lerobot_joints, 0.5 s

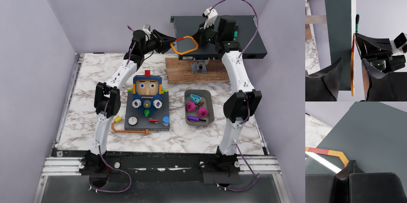R joints 4 118 124 -23 -29 -9, 576 -184 335, 80 54 -26, 56 -83 0, 0. L joints -23 135 125 11 34 -89, 552 -65 319, 54 -84 0, -3 -2 100, 35. Camera -164 42 956, 49 -1 -87, -1 -100 1
{"right_j1.pos": 4.4, "right_j2.pos": 117.7, "right_j3.pos": 123.8, "right_j4.pos": -23.3, "right_j5.pos": -28.6, "right_j6.pos": -9.3, "right_grip.pos": 0, "left_j1.pos": -23.2, "left_j2.pos": 135.2, "left_j3.pos": 125.5, "left_j4.pos": 10.9, "left_j5.pos": 33.7, "left_j6.pos": -89.0, "left_grip.pos": 39}

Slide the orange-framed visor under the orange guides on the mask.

{"right_j1.pos": 4.3, "right_j2.pos": 117.5, "right_j3.pos": 122.9, "right_j4.pos": -23.2, "right_j5.pos": -28.8, "right_j6.pos": -9.4, "right_grip.pos": 0, "left_j1.pos": -23.2, "left_j2.pos": 135.2, "left_j3.pos": 125.5, "left_j4.pos": 10.9, "left_j5.pos": 33.5, "left_j6.pos": -89.0, "left_grip.pos": 0}
